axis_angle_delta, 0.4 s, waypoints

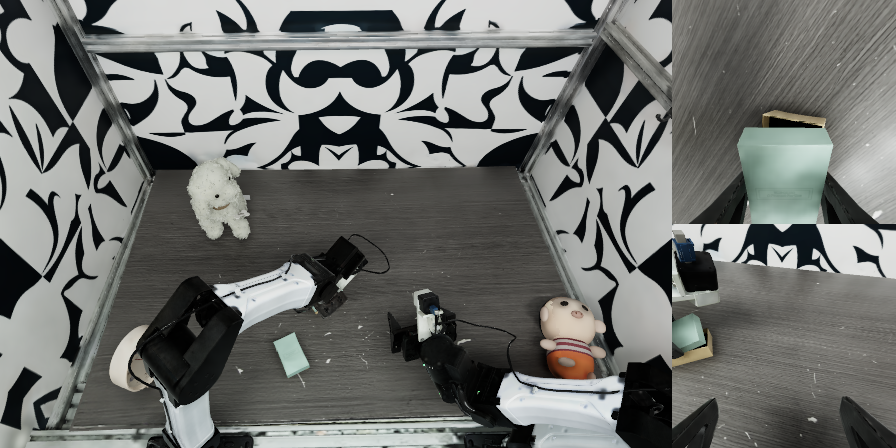R 250 -116 97, 91 23 -35, 25 -97 1, 90. L 323 74 48, 41 1 -91, -72 -62 -32, 50. Camera -104 56 876, 60 -1 -80, -1 -100 1

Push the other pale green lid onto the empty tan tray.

right position: 0.0 0.0 0.0; rotation: -0.14 -0.50 -0.86 0.1; gripper: 9.1
left position: 0.7 -0.2 -0.9; rotation: 0.05 0.98 -0.19 8.6; gripper: 4.7
